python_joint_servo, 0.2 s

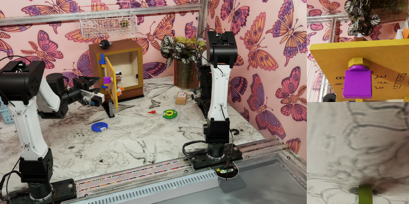R joints -18 107 64 -62 8 -25, 235 -401 28, -28 -3 -96, 15 -99 -1, 23. L joints -19 93 31 62 43 95, 339 66 209, 47 -88 2, 8 2 -100, 47. Camera -685 148 715, 82 -26 -51, -30 -95 0
right.servo_j([-0.316, 1.875, 1.120, -1.091, 0.143, -0.443])
right.gripper.move(0.023)
left.servo_j([-0.335, 1.629, 0.546, 1.086, 0.755, 1.651])
left.gripper.move(0.047)

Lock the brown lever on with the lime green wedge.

right.servo_j([-0.314, 1.884, 1.099, -1.027, 0.151, -0.440])
left.gripper.move(0.048)
